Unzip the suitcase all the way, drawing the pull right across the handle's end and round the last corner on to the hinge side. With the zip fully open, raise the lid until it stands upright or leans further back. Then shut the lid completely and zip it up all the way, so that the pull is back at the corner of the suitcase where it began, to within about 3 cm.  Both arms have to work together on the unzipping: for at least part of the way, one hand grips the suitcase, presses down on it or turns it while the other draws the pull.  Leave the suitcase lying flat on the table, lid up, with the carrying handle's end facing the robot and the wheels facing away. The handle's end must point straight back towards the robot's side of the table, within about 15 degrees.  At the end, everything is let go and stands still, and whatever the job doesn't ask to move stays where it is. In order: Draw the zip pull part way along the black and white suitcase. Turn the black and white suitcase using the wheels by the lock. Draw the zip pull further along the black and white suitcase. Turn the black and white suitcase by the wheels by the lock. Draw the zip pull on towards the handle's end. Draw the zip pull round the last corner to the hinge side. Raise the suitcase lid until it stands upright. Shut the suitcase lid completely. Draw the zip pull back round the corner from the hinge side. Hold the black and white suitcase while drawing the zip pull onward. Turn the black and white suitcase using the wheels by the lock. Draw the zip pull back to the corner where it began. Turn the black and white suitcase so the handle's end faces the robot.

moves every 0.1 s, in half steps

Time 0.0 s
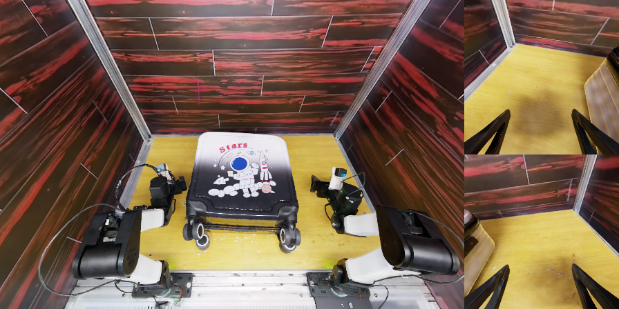C551 R598676358504531595599509493094 L428678359481544588597493524094

R500500497496500501500
R499500496491500501500
R502480496493504500500
R507450500497506502500
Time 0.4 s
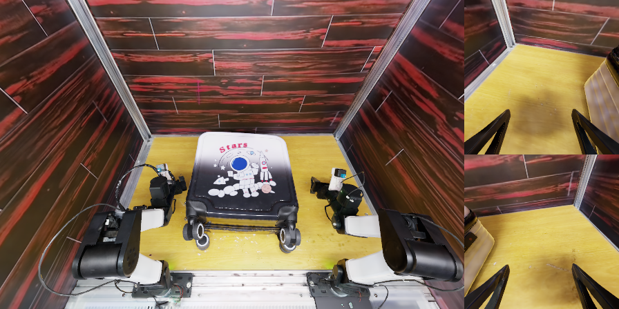C551 R598677357504535593599509492094 L428678359481544588597493524094

R491414501510512503485
R474390502520518503485
R440384489524516505470 L502502499499500498500
R424382481526514508478 L504506499498502497500
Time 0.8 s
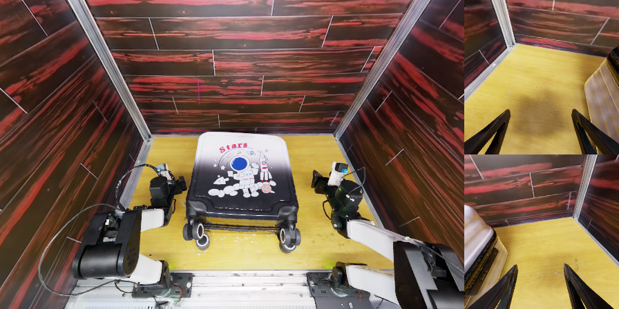C551 R590661356506526596599510491064 L428678358481544588597493524094

R416382470525510511467 L511506505495506489493
R414382464525508514478 L517506513494510482493
R413388455522502516471 L529496533492518469477
R412394450519498516482 L536484553491522457481
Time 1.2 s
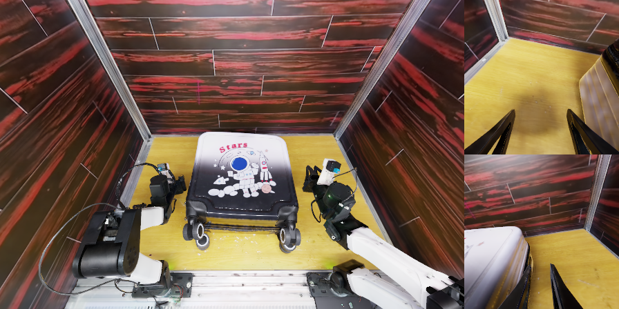C551 R571644350499512599599517499024 L431679361490548587597486519074

R412402440516494515480 L540474568487528448463
R410408434513490515488 L545474571480532443473
R409418426508486514487 L546478566474534440460
R411426422507486512494 L545480559469534441474
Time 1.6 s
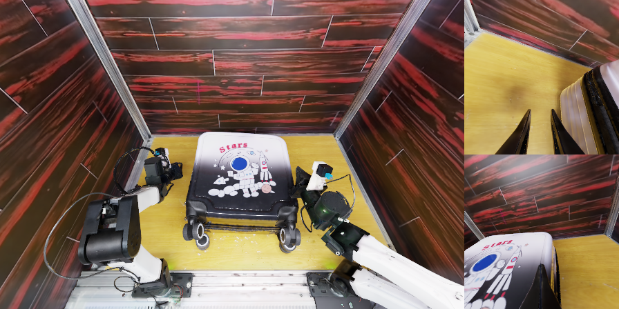C551 R554632340487506599597522511000 L434673373510552585593466510031

R411442416503484510500 L545482549465534442474
R412458413501484509500 L543482543463534443487
R414472409499486506500 L542480534464534440490
R416480408499486506500 L542478527462532438500
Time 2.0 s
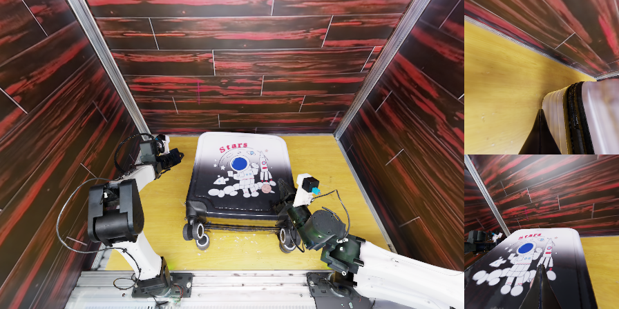C551 R535627324470504595593524528000 L438668384536556574583444502000

R416504408497488500500 L541476519462530434500
R418520409498492497500 L542472517460528432500
R421538412497496492500 L544468513456528430500
R422548413499500491500 L544466513454526430500
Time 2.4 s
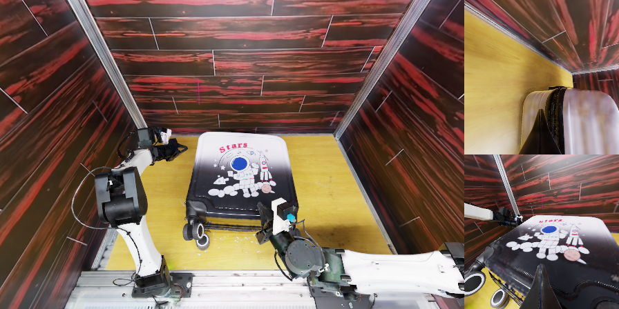C551 R516636304458510590590515541000 L443663392564551558561421504000

R429562423501504487500 L541466512454524434500
R434574430501506484500 L539468509455522439500
R445570448502510486500 L529476506462518451500
R448562463503510490500 L524480505469516461500
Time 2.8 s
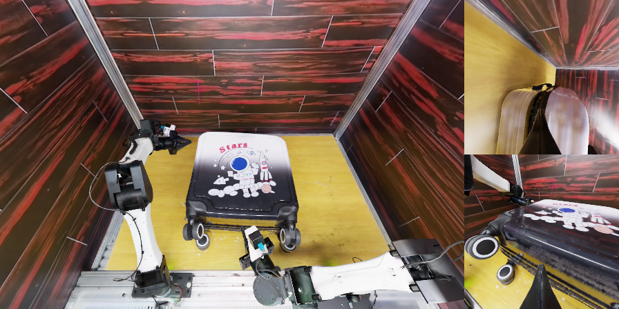C551 R505650293457516589590501543000 L447659398578543545542410512000

R466540498503508498500 L517486500477512472500
R478524521501504502500 L514488499483508480500
R493506538500504507500 L511492495488506487500
R499504543502504506500 L508494497494504492500
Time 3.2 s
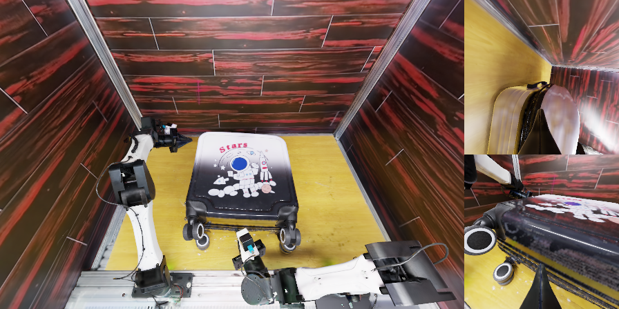C551 R501657294460517590591497541000 L448658399583540539536408517000

R509508540503508500500 L505496496497504492500
R514506537502514499500 L505498496497504492500
R518496549503520500500 L505498496497504492500
R525492568503528500500 L505498496498504494500
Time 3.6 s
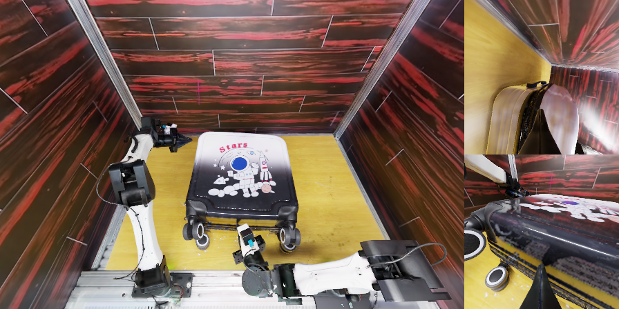C551 R502659298462516591592498539000 L448657399583539539535408518000

R526492593503534500500 L506498498498504494500
R527490609504540499500 L504498499498502494500
R527490609506540498500 L503498498
R523490602506536498500
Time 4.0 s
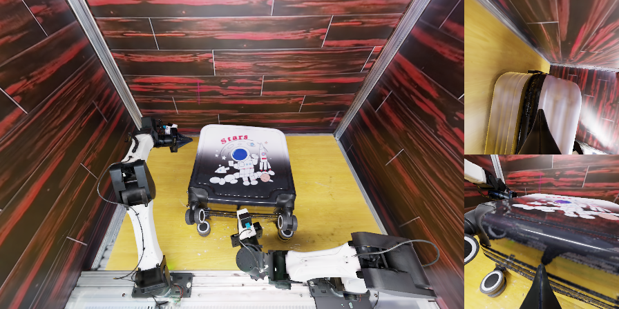C551 R502659311473516595596499527000 L448657399585538537533407518000

R520490595506532498500
R518490593506530498500
R517488594507528500500
R517488594507528500500
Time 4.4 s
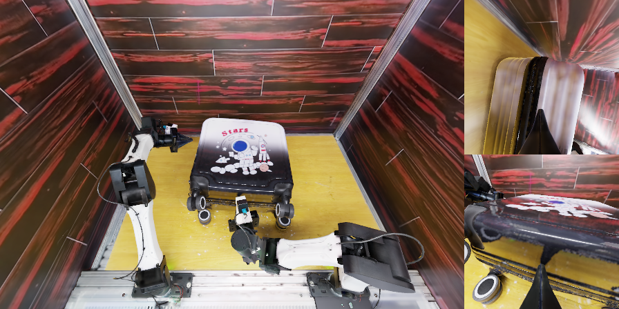C551 R502659323483515597598498517000 L448657399585537537532407519000

R515488595506526501500
R514488594506524501500
R504488574504516502500
R494490556504508502500
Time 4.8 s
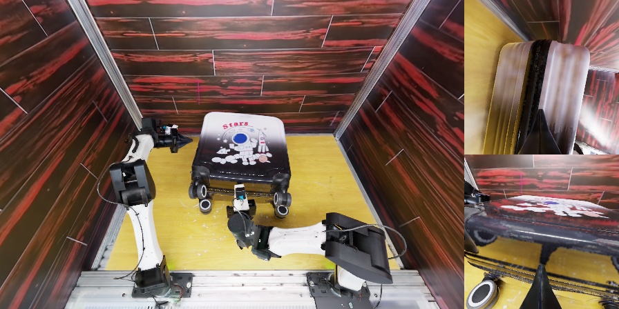C551 R502659333491513599599497510000 L448658399585537537532407519000

R488494531503502500500
R485498516502500499500
R490494500
R495488486
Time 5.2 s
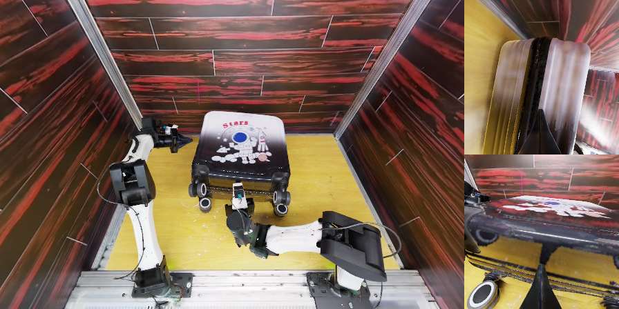C551 R501659334491513599600497509000 L448658399585537537532407519000

R492482476
R492476471500500500500
R492474476
R498470487502502506500
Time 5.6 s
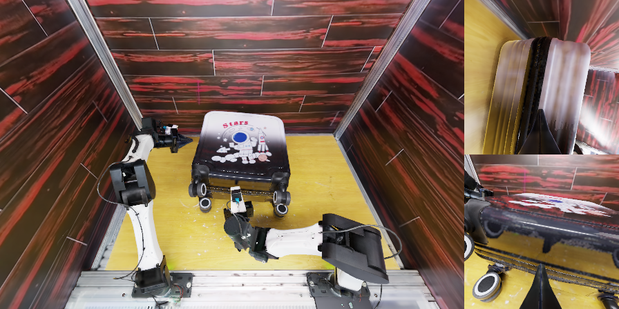C551 R500660331490514598599494511000 L448658399585537537532407519000

R502468496503504508500
R500470497503504508500
R500470497504504509500
R500470497504504509500
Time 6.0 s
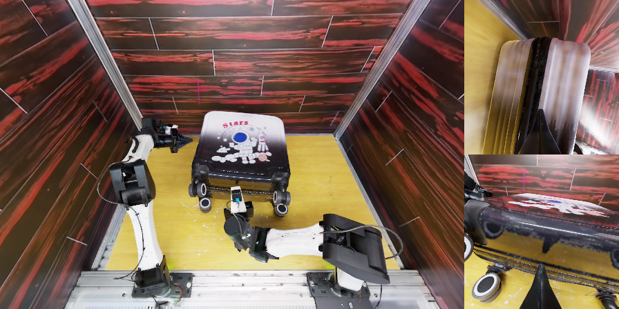C551 R501660331491514599599493510000 L448658399585537537532407519000

R499472498503502508500
R499478498503502508500
R499488498
hold
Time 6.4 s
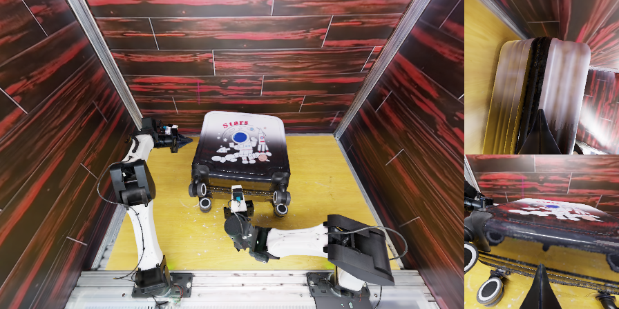C551 R501656331492512599600497509000 L448658399585537537532407519000

hold
hold
hold
R499498498499500498500
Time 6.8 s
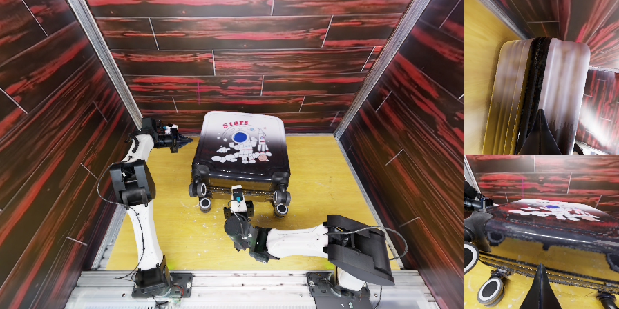C551 R500656331492512599600497509000 L448658399585537537532407519000

R502492496498500497500
R500476493496498495500 L500502500
R499460488495498494500 L500502497501502502500
R514438495493492498500 L506504491500504503500
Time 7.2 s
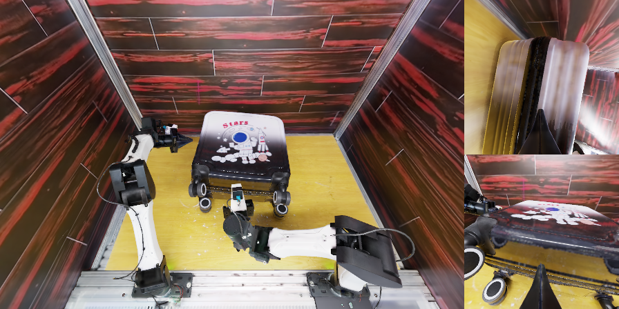C551 R500651330491513599600498509000 L448657398585537537532407519000

R530430503490488500500 L511504487500506503500
R564436527485484506500 L522502486498508504500
R585448549481482511500 L531500485499510506500
R604470568475482510500 L540496493501508504500
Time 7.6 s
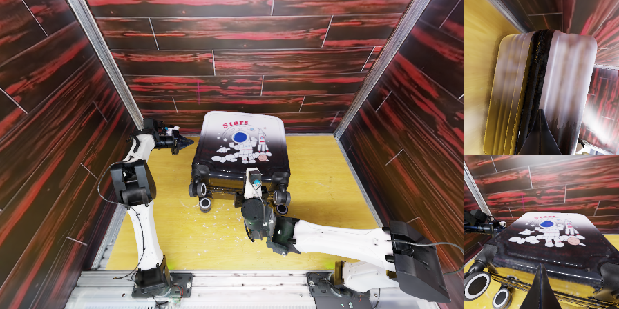C551 R511633334485514598599510513000 L451659396586539534534408519000

R604488568473478507500 L541492502502506503500
R598502562470476507500 L531490505
R592508559470476507500 L520492503501502502500
R592516552470478510500 L524496500500506500500
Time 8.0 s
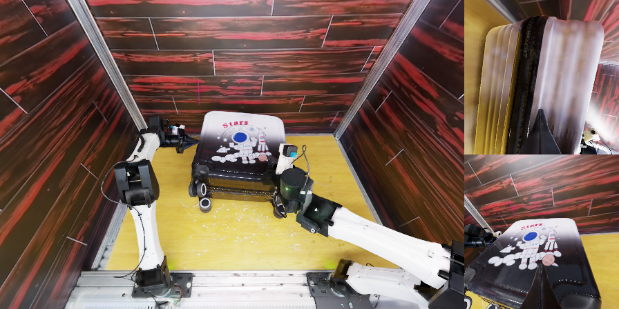C551 R529625346482518597597521514000 L457657396586539531535408517000

R591514550471478514500 L535500494499510498500
R596504539474480519500 L565496490499516498500
R601492533478482524500 L594494486499524498500
R602486517480484527500 L624492486499528496500
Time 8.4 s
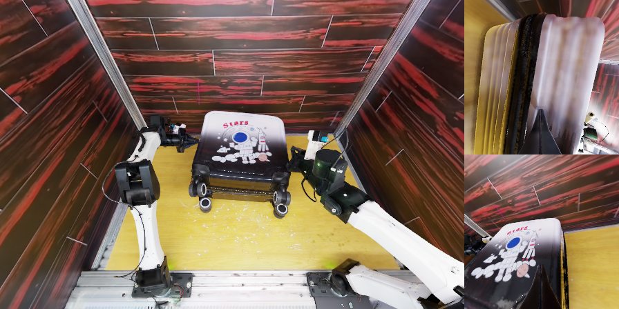C551 R553623356480527594594533510000 L459655396586542531539409516000

R603484509481484529500 L650494485501534492500
R602486500482484530500 L656508483496534488500
R602486497482484533500 L650516482491532484500
R600484491484484532500 L637522484488528484500
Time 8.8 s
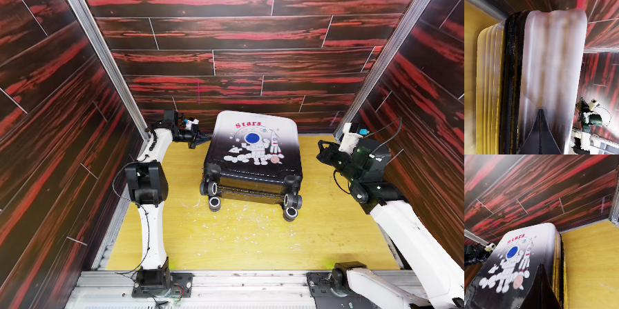C551 R577618359480529594588547504000 L474652396588542524541409507000

R599480490486486532500 L624528486488524484500
R583482491488486528500 L615530488487520485500
R572490497489488525500 L613530489489520485500
R547500500487488519500 L584534500491512487500
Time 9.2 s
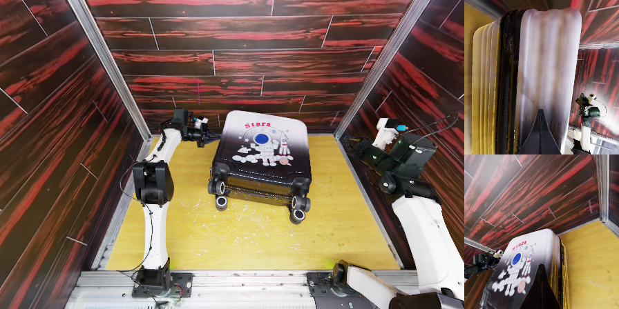C551 R594612358479528594582557501000 L483651397589540522539408506000

R534504500491490514500 L554540510491504487500
R512506499494490509500 L523548515487496489500
R504510499496492505500 L499550516486492491500
R498512501495494504500 L495540506487498492500
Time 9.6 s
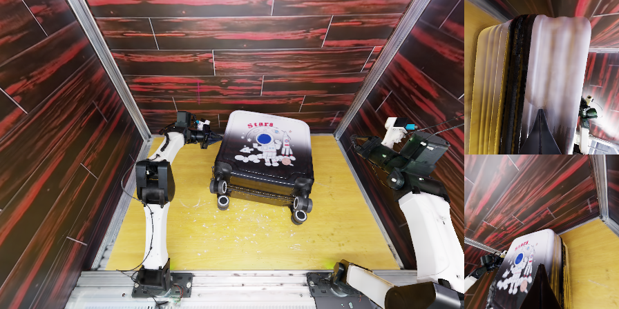C551 R598611358477528593580561502000 L485654399590537523536407509000

R500512503495496504500 L490528497491502494500
R502512503495496504500 L471516501496504495500
R502512503495496504500 L456516505499506496500
R502510503 L444524491504502502500
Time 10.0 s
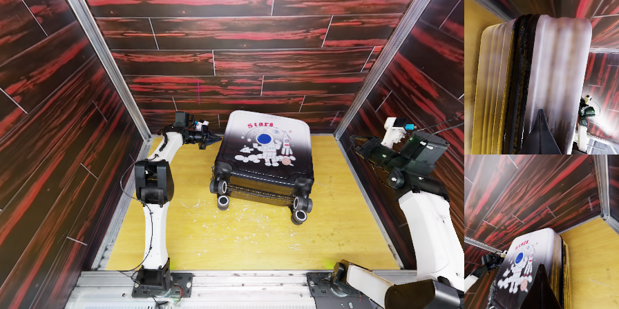C551 R598612358476529593579561502000 L483655398590537522535407510000

R501506502 L438540476508498507500
L453568433497498517500
L468558405499500526500
L474530393509506523500
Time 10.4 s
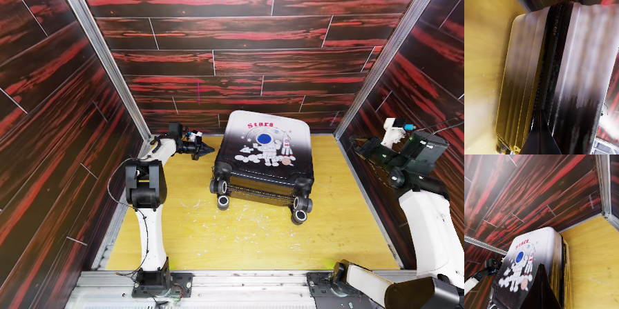C551 R598612359474530592578562502000 L475664386587544521541410515000

L472518387516510518500
L466516389517512493500
L460520391514510472500
L467518408511510460500
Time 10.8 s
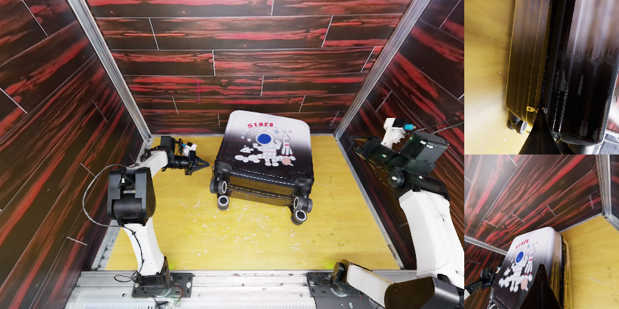C551 R598612359474530592578562502000 L471666369588544520543410510000

L477508425510508456500
L492496451511506465500
L497492465507504472500
L498486484507504482500
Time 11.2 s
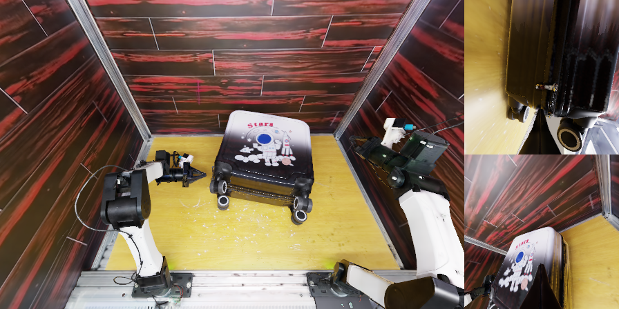C551 R598612359474530592578562502000 L468671358594530518529405511000

L499486496506502488500
L499488498503502490500
L497490500501500492500
L497492500501500492500
